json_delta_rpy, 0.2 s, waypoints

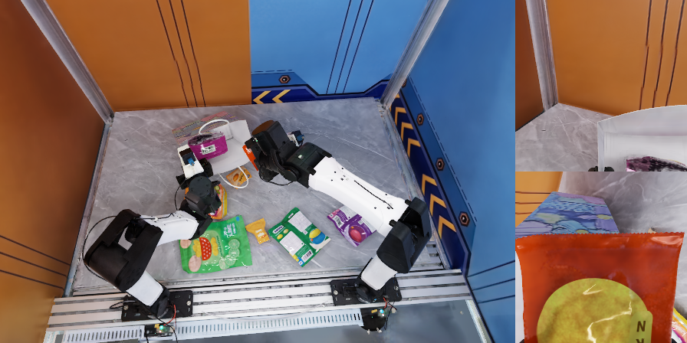R 353 -5 246, 62 35 -70, -57 -41 -71, 75. L 385 207 217, 90 43 5, 43 -90 0, 3. Camera -125 19 954, 51 -3 -86, -7 -100 -1

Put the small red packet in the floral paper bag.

{"right": {"position": {"x": 5.6, "y": 38.9, "z": 3.2}, "rotation": {"roll": 5.0, "pitch": -1.1, "yaw": -6.8}, "grip": 0.79}, "left": {"position": {"x": -0.1, "y": 0.2, "z": -0.1}, "grip": 0.00}}
